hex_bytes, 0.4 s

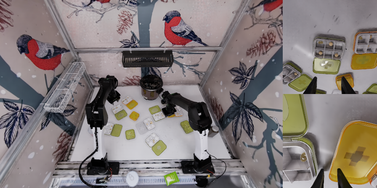R 212 871 494, 1 100 -2, 94 0 34, 20. L -225 766 562, 1 100 4, 75 -3 66, 36. Camera 887, -1 76 65, 100 1 0

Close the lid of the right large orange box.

8067FF7F6800800800C678008008008008008009B4
